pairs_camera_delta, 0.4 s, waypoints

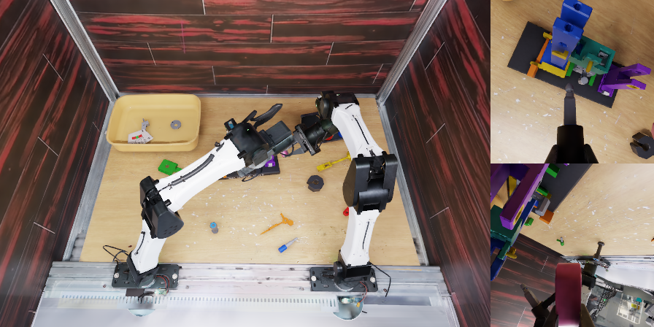R 131 -35 929, -73 48 48, 50 86 -10, 15. L 6 -16 872, -10 1 100, 86 -51 9, 19. Camera 981, -1 -49 -87

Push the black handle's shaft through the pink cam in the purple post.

R: position x=-31 y=-67 z=+12 rotation rx=-24.2 ry=-7.5 rz=+24.2 grip=-15 | L: position x=+78 y=+22 z=+50 rotation rx=+23.9 ry=-5.6 rz=+22.1 grip=-19
